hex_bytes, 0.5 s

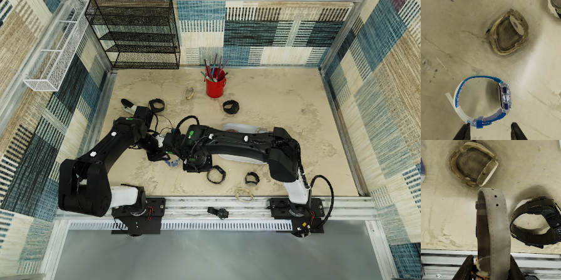R -46 796 304, 1 100 4, 100 -2 5, 30. L -180 815 373, 40 92 2, 34 -13 -93, 36. Camera 892, 0 88 47, 100 0 0

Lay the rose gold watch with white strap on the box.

A0BAEA6E38387F04BCFFF7FB7FF8028008008009D6
